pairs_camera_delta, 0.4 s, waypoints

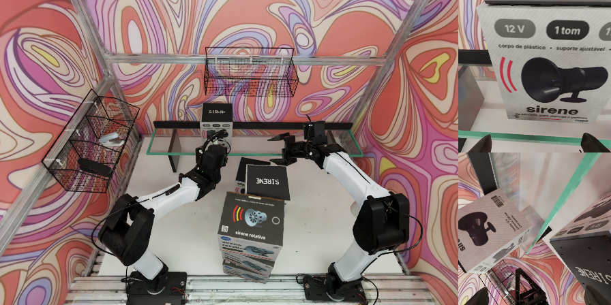R 166 -10 863, -72 -1 70, 12 98 14, 75. L -70 -20 874, -8 -54 84, 100 -4 7, 69. Camera 881, 0 -66 -75

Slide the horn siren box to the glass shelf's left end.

R: position x=+58 y=+88 z=-94 rotation rx=+1.5 ry=+2.2 rz=+3.6 grip=-2 | L: grip=+1
